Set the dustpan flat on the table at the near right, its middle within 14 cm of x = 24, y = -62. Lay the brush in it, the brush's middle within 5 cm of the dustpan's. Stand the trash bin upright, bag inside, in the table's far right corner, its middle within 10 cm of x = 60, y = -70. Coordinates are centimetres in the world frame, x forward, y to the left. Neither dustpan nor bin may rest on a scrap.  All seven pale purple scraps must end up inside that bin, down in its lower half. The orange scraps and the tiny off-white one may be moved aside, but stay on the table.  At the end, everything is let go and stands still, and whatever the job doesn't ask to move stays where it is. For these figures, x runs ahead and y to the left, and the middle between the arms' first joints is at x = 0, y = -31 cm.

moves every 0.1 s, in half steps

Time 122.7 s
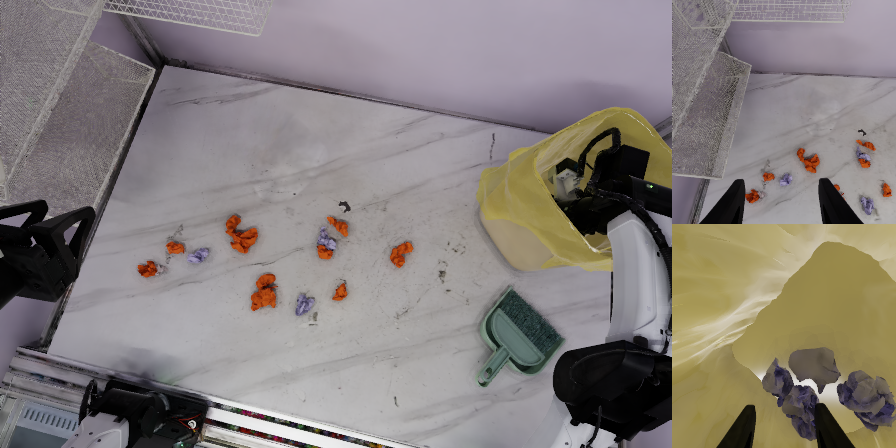C575 R595681298479595521592526472041 L420598280516555582597505478046

R501494498
R499488502
R499488502
R499488502
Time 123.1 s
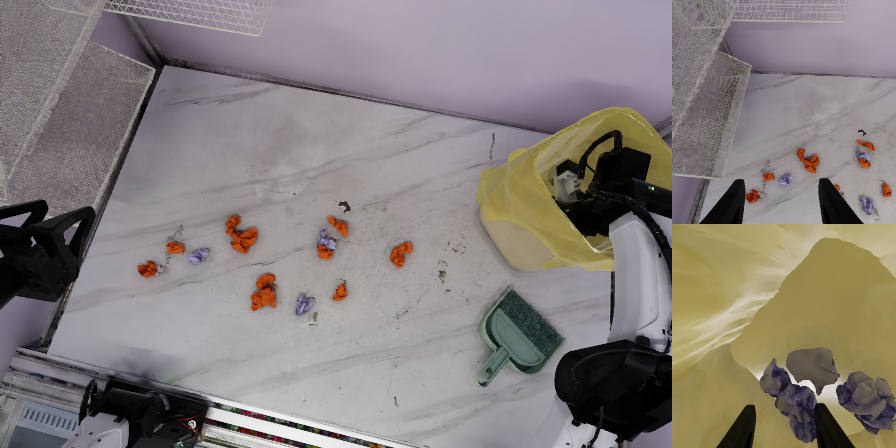C575 R595681298478595522592528473041 L420598280516555582597505478046

R498490500
R500488500
R500490500
R500492502
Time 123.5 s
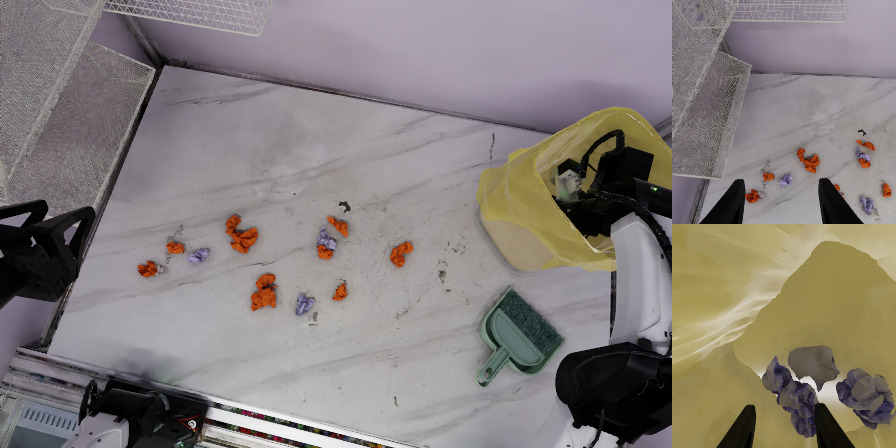C575 R595680298478595523592528473041 L420598280516555582597505478046

hold
hold
hold
R508466500497500488500
R516432500494500477500
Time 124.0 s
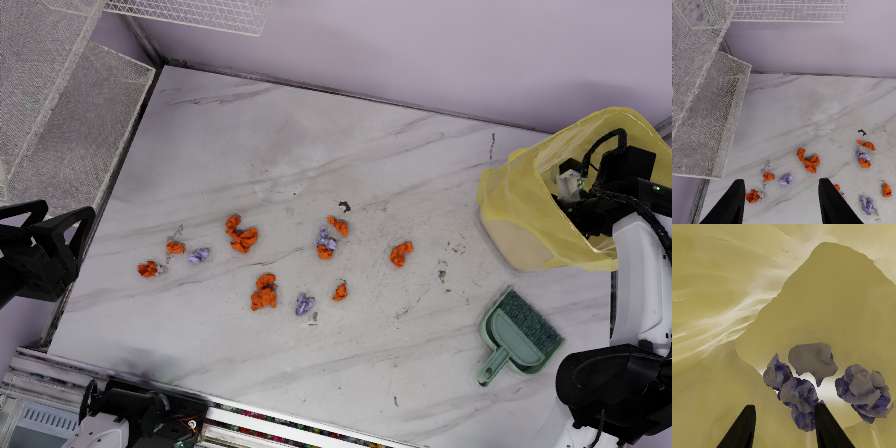C575 R596677298480595523593526473041 L420598280516555582597505478046

R528406505501502463500
R534410504503502456500
R528428495504504458500
R530412505514506457500
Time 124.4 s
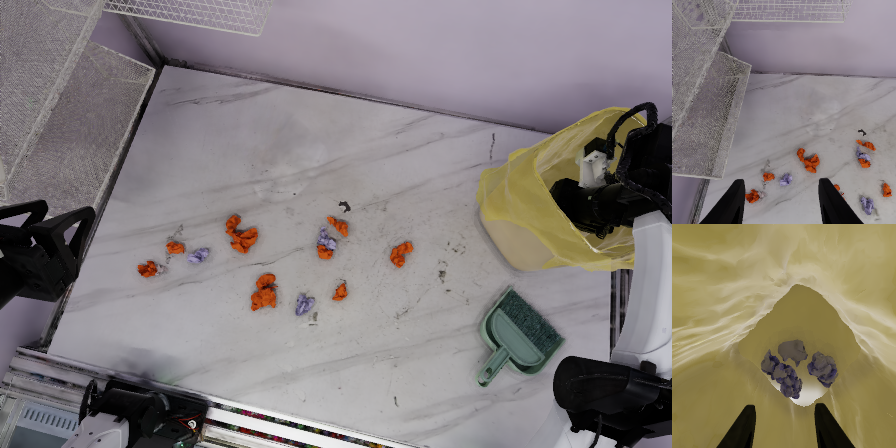C575 R599662300497596528596510474041 L420598280516555582597505478046

R530376519530506462500
R526354529541506467500
R514352513539504476500
R505354495536504481500
